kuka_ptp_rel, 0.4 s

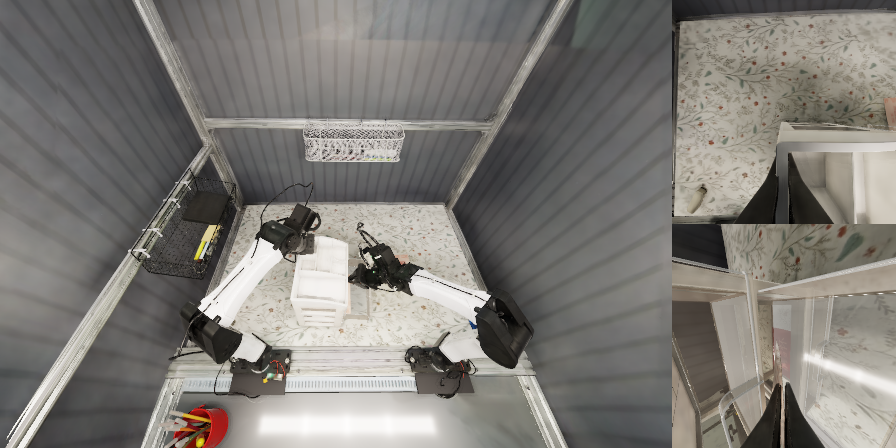R joints 39 83 49 -13 -26 56, 242 -5 128, 18 73 -66, -2 -67 -74, 2. L joints -31 85 91 -68 -14 -25, 318 167 248, 49 0 -87, -4 -100 -2, 9. Camera -106 47 894, 63 0 -78, 0 -100 0

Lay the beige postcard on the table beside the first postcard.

R: PTP_REL {A1 -6.31, A2 -6.00, A3 -1.25, A4 -6.99, A5 -4.92, A6 -4.83}
R: GRIP(0.0)
L: GRIP(0.0)
